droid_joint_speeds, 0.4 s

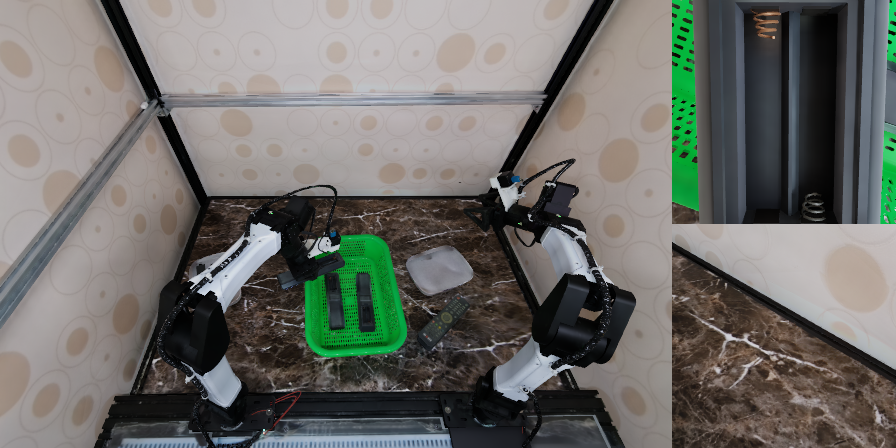R joints -22 97 81 -23 -57 -35, 455 -339 274, 71 62 -34, 66 -75 0, 75. L joints -25 97 86 -66 11 39, 311 125 172, 13 -27 -95, -91 -41 -1, 47. Camera -129 65 881, 65 -1 -76, -1 -100 1

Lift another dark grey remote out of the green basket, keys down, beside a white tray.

[0.00, 0.00, 0.00, 0.00, 0.00, 0.00, 0.20, 0.26, -0.34, -0.38, 0.04, 0.00, -0.02, 0.96]
